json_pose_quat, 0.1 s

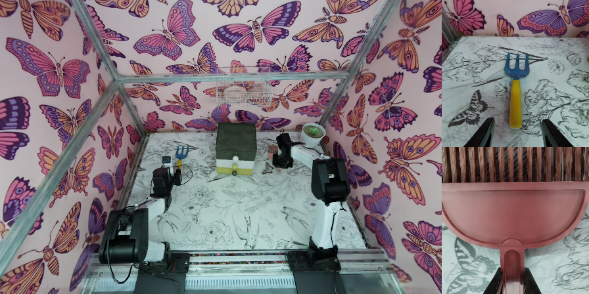R 456 -258 29, 26 -3 -97, -17 -99 -1, 21. L 392 308 114, 90 0 -43, 0 -100 0, 47. Camera -105 61 898, 63 0 -78, -1 -100 -2
{"right": {"position": [0.456, -0.258, 0.029], "rotation": [0.006, 0.988, -0.084, 0.131], "gripper": 0.021}, "left": {"position": [0.392, 0.308, 0.114], "rotation": [0.001, 0.845, 0.001, 0.534], "gripper": 0.047}}

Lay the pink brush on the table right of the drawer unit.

{"right": {"position": [0.447, -0.260, 0.013], "rotation": [0.011, 0.990, -0.083, 0.115], "gripper": 0.000}, "left": {"gripper": 0.048}}
